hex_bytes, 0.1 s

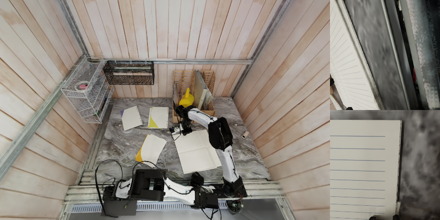R 149 867 486, -1 100 -9, -23 8 97, 17. L 190 860 185, 24 67 70, -24 74 -63, 56. Camera 884, 1 77 63, 100 -1 0

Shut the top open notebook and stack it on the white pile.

7FC7C48088367FE802D3B800800800800800800643
